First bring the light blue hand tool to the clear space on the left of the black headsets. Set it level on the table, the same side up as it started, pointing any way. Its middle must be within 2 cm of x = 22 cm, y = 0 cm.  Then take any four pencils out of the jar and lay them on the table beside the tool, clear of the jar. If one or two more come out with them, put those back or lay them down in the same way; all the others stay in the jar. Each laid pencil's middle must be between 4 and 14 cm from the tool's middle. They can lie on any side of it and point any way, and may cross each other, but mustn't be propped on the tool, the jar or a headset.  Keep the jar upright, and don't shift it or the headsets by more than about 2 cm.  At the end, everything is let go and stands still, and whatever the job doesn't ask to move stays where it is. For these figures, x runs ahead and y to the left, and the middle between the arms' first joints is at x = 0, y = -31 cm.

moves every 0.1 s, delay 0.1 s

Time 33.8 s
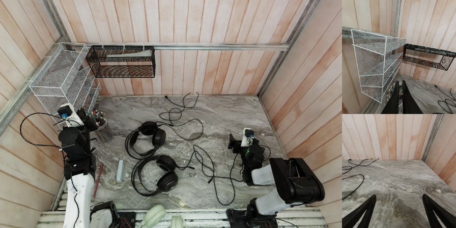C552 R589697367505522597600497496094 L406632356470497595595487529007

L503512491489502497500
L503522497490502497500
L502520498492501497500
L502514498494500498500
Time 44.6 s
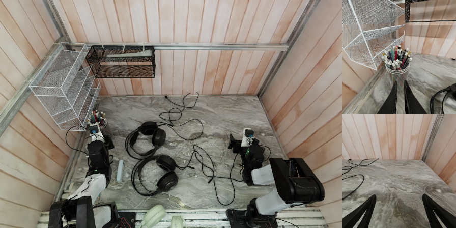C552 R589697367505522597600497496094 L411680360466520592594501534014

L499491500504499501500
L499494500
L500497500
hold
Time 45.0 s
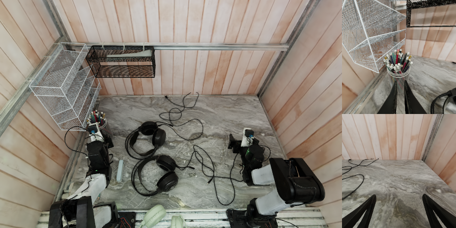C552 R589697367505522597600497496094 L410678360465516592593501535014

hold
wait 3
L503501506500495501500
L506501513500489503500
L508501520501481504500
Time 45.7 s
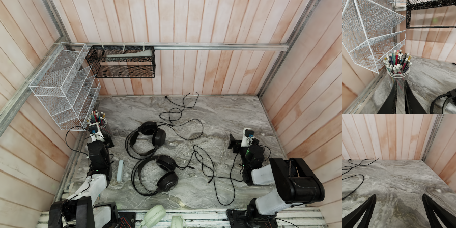C552 R589697367505522597600497496094 L412678361464515592593502536014

L503495525503474506500
L498485526507470506500
L494482522509469506500
L490484513508474504500
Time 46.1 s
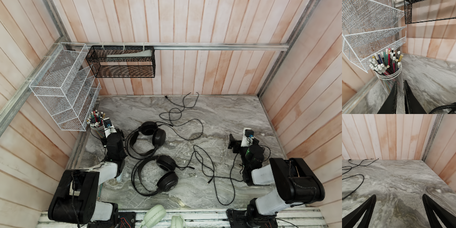C552 R589697367505522597600497496094 L418681369449514585586508551014

L485490509506480503500
L483494508503485502500
L486498511501489502500
L490500510500493502500
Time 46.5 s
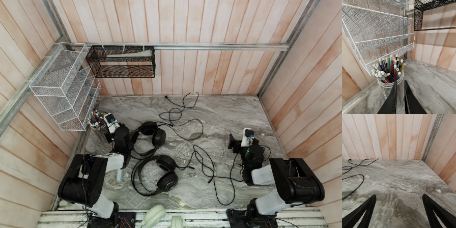C552 R589697367505522597600497496094 L417678373435507575576506565014

L490502509499495502500
L489503509498497502500
L489503510498497502500
L490503511498498502500
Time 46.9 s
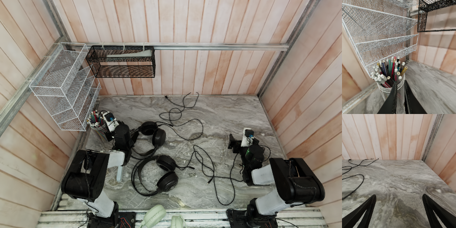C552 R589697367505522597600497496094 L415677375432506573573506568014

L492504511497499502500
L494504510497500501500
L496503508497500501500
L498504508497501501500
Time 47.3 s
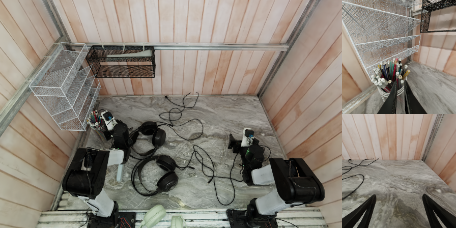C552 R589697367505522597600497496094 L413677376430505571571505570014

L498505507497501501500
L498505507497501501500
L498505507497500501500
L499505506497500501500
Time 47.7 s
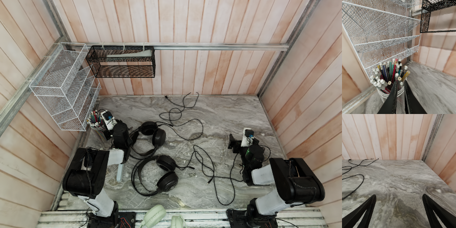C552 R589697367505522597600497496094 L412677376430505571571505570014

L500504504497500501500
L500503501497500501500
L499503500
L499502500
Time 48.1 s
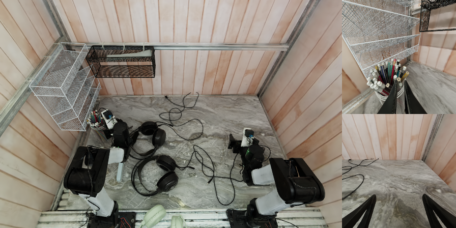C552 R589697367505522597600497496094 L412678378430506571571507570014

hold
hold
hold
hold
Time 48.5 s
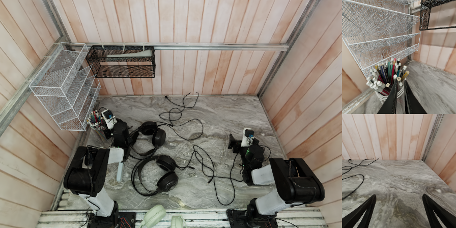C552 R589697367505522597600497496094 L412678378430507571571508570014

L501500499
L502499498
L502499498
L501500498
L501499499500500500492
L501500499500500500492
hold
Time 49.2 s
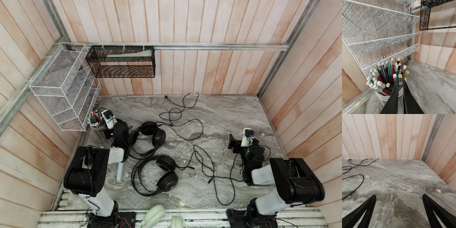C552 R589697367505522597600497496094 L412678378430507571571508570008

hold
hold
hold
L503489496
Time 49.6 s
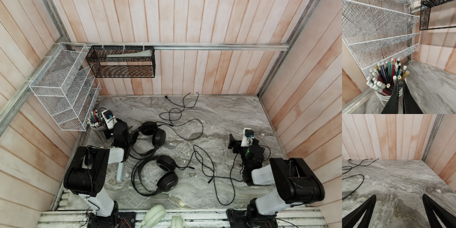C552 R589697367505522597600497496094 L412678378430507571571508570007

L507479494
L512460490
L516444487
L519432486
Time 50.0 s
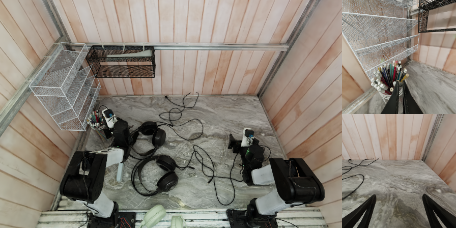C552 R589697367505522597600497496094 L414675376430508571572510569007

L519431483
L518436482497498500500
L518441481495498501500
L516448482495498501500
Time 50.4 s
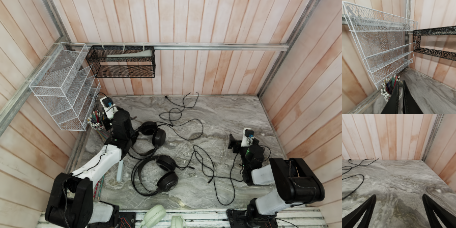C552 R589697367505522597600497496094 L422647372431503573573505569007

L514454483495498501500
L507474487495497501500
L501491491495497500500
L498502494496498500500
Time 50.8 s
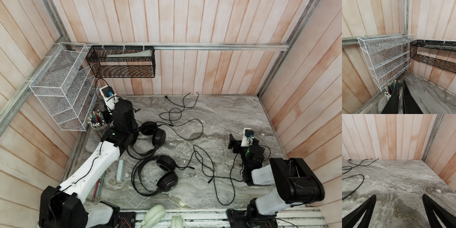C552 R589697367505522597600497496094 L427632369431504572573506569007

L498502496497498500500
L498498496
L498496497
L499495497
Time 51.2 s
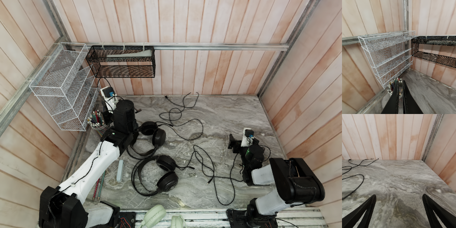C552 R589697367505522597600497496094 L426634368430507571572511569007

L500495498
L500496498
L500497499
L500498499
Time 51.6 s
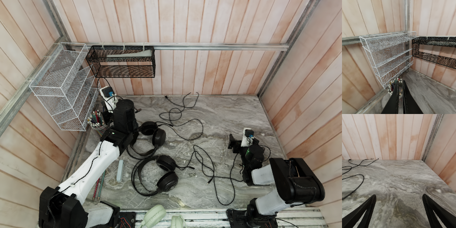C552 R589697367505522597600497496094 L426633367430507571571509570007

hold
hold
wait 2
L499499493496503498500
L497499486491506495500
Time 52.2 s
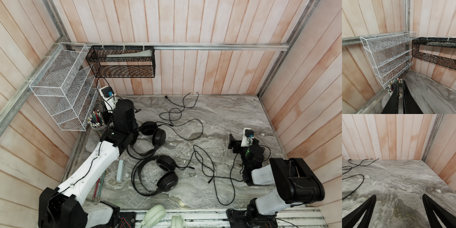C552 R589697367505522597600497496094 L426633367430507571571509570007

L496498477486510493500
L495501473481513491500
L496517471476514491500
L496533472472515491500
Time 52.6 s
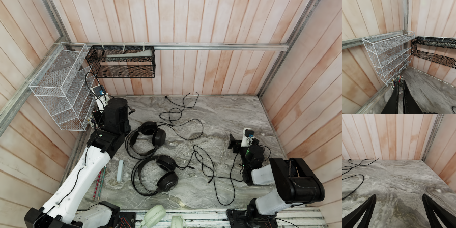C552 R589697367505522597600497496094 L425627361436514575576507564007

L499551473470515491500
L500559474471515491500
L502552480476513492500
L502553480478512492500
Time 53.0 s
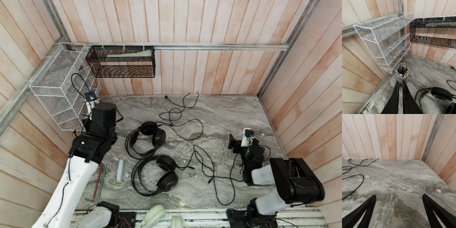C552 R589697367505522597600497496094 L422633351448538577585513551007

L503557480477513492500
L502553483479512494500
L503552481479513493500
L503551480479514493500
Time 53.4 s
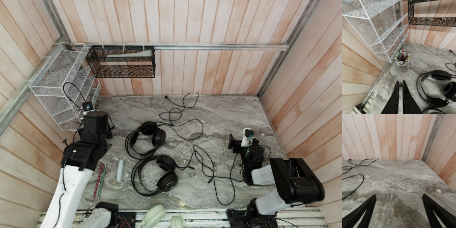C552 R589697367505522597600497496094 L421643344457552574590513543007

L503547482481513494500
L504549480481514493500
L505550479480515492500
L504546481482514493500
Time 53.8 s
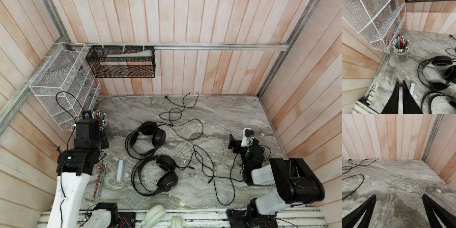C552 R589697367505522597600497496094 L419654337469567568594512532007

L505547480481515492500
L506549478481516491500
L506544480482515492500
L507545478482516491500
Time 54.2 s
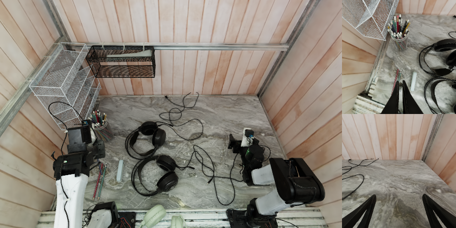C552 R589697367505522597600497496094 L417665331479578558597510522007

L507546477482517491500
L505544478483514491500
L507549483484514491500
L508551488485514491500
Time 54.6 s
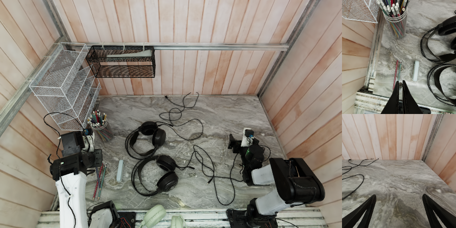C552 R589697367505522597600497496094 L416675324488587548599506512007

L507546492488512492500
L506544502492509494500
L505543512497506496500
L504545517499504497500
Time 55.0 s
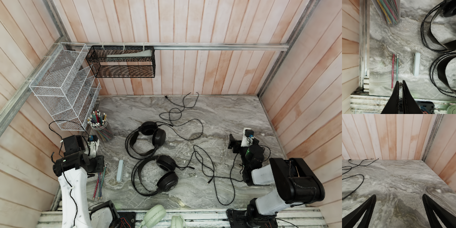C552 R589697367505522597600497496094 L416687322497592538600502504007

L503547520500503497500
L502549520500502498500
L502548519
L502545517
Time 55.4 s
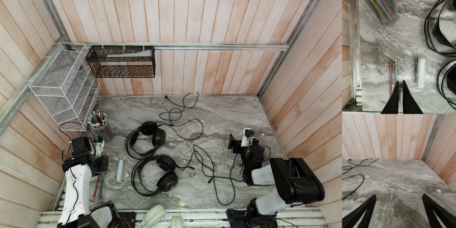C552 R589697367505522597600497496094 L417699328499592538600501500007

L500538515
L499533512
L500528511
L500524509
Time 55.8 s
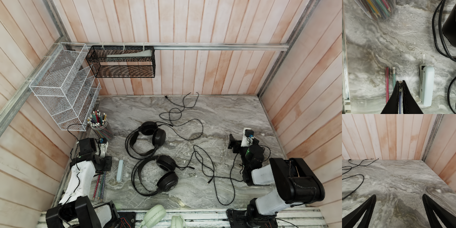C552 R589697367505522597600497496094 L417708331499593537600501500007

L501521507
L501520505
L502520503
L503520502
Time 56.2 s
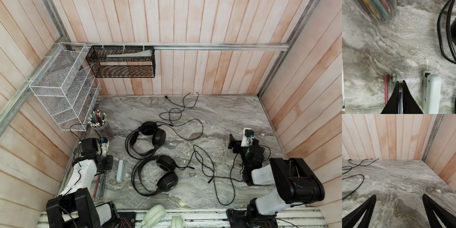C552 R589697367505522597600497496094 L416712335498592539600502501007

L503520500
L503519499498500498500
L503517497498500498500
L503515496498500498500
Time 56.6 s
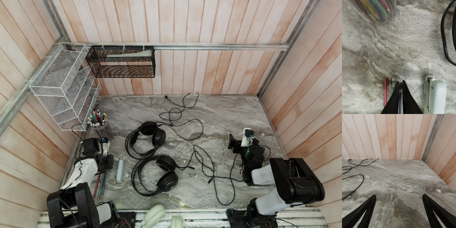C552 R589697367505522597600497496094 L416714336498592539600502501007

L504514495498500498500
L504514494497500497500
L505514493497500497500
L505514492496500497500
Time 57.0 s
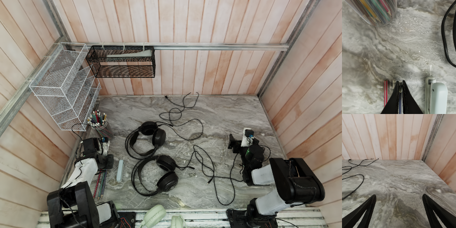C552 R589697367505522597600497496094 L416715337498591540600502501007

L505512493497500497500
L504508494497500498500
L503504498
hold
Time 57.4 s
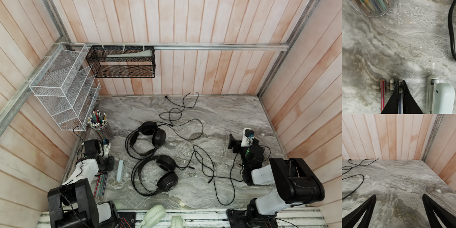C552 R589697367505522597600497496094 L417718335499593538600501501007

hold
hold
hold
L500499500500500500508
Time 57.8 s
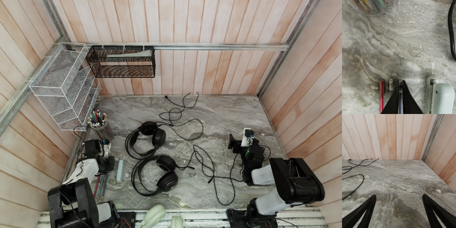C552 R589697367505522597600497496094 L417718335500593537600500501007

L500499500500500500508
L499499500500500500506
L499499500
hold
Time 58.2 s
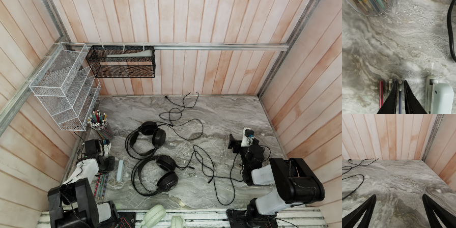C552 R589697367505522597600497496094 L417718335500593537600500501014

hold
L499485501506499501500
L500471503511498501500
L500462510517495503500
L501463514520492504500
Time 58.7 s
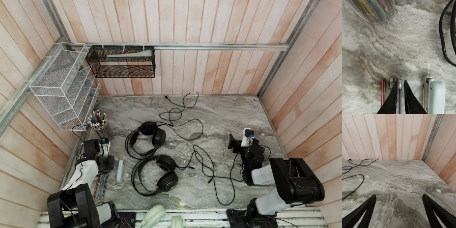C552 R589697367505522597600497496094 L417713337499590544600501501014

L501471517520489505500
L498474521520486506500
L494471526523484508500
L490466530525482509500
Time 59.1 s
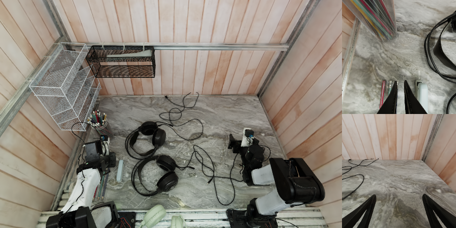C552 R589697367505522597600497496094 L420705340492581559600503509014

L489463530527481509500
L487460531528480509500
L486458531530480509500
L486456530530480509500
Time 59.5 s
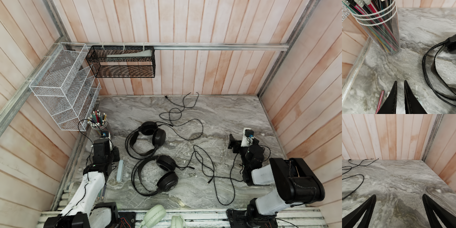C552 R589697367505522597600497496094 L421699348479567572597507521014

L486456530530479509500
L486455529530479509500
L486454527531479509500
L486452525532479508500
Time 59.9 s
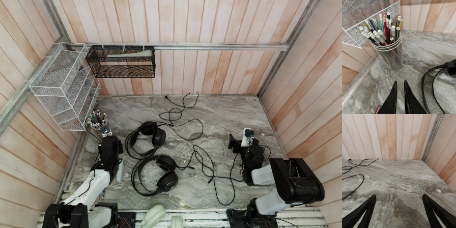C552 R589697367505522597600497496094 L421692356465548580593509536014

L487453522531480507500
L488453519530482506500
L489459512524486504500
L490464506519489503500
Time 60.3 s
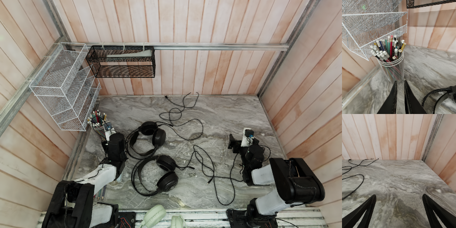C552 R589697367505522597600497496094 L420686363451528582587507549014

L492470502514492502500
L494477502510495502500
L495483501507496501500
L496485501505497501500
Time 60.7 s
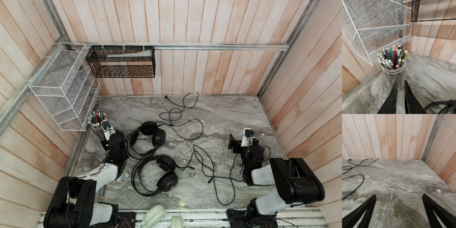C552 R589697367505522597600497496094 L418681364446519582584503554014

L497488501504497501500
L498490502503498501500
L499492502
L500495502
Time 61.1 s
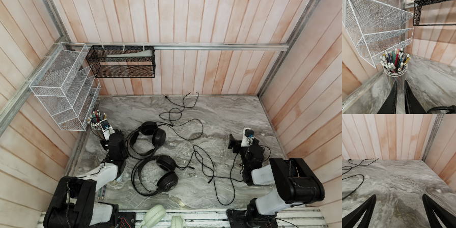C552 R589697367505522597600497496094 L417679364444517581582502557014

hold
hold
hold
hold
hold
L501502500
L501502500
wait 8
L500500504499503504500
L499500509499505509500
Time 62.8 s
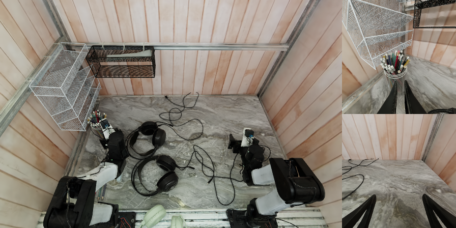C552 R589697367505522597600497496094 L417677365443515581582502557014

L498498515499507513500
L496495519500507516500
L496491513502505512500
L496488513504504509500
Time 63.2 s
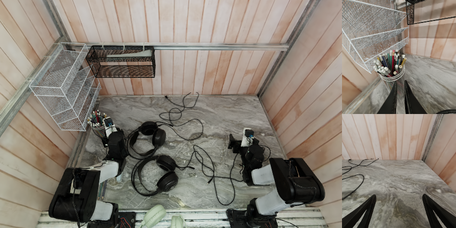C552 R589697367505522597600497496094 L417681369447514584585514551014

L495485512506503505500
L493487513506502504500
L493489511505501502500
L494489510505501502500
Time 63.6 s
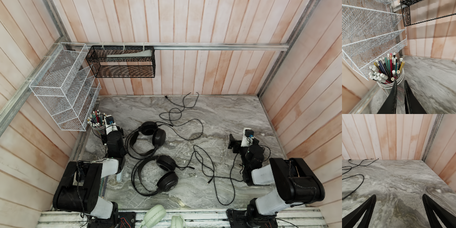C552 R589697367505522597600497496094 L416680372449511585585519548014

L494489510505500501500
L493491510505500501500
L493492509504500500500
L494492505504500500500
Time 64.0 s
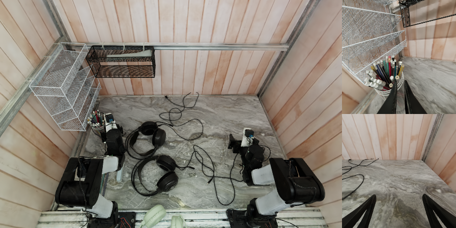C552 R589697367505522597600497496094 L415680375450510586586519548014

L496491503504500500500
L497493502504500500500
L496493501504500500500
L496493501504499500500
